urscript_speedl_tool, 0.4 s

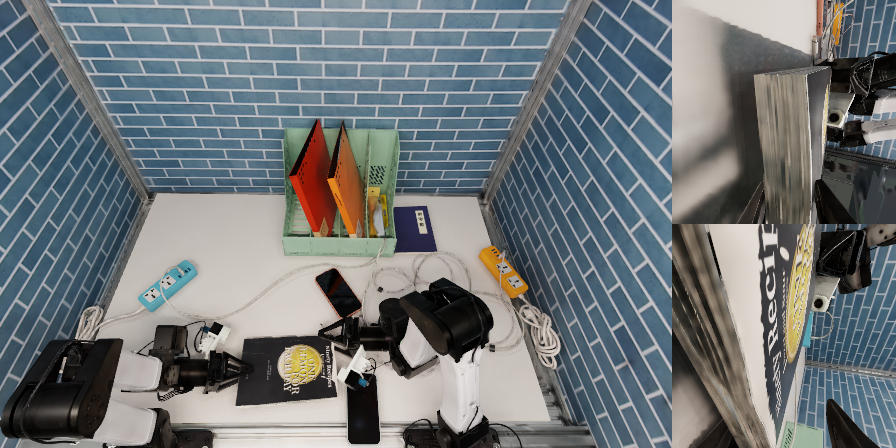R -10 866 346, -96 25 10, -25 -97 2, 56. L -199 873 268, 92 36 14, 36 -93 5, 30. Camera 905, 1 77 63, 100 -1 0

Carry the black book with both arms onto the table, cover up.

speedl(in_tool([-0.026, 0.016, -0.068, 0.05, -0.19, 0.05]), a=5) # right
rq_move(96) # right
speedl(in_tool([0.001, -0.002, 0.000, 0.01, 0.00, -0.01]), a=5) # left
rq_move(184) # left
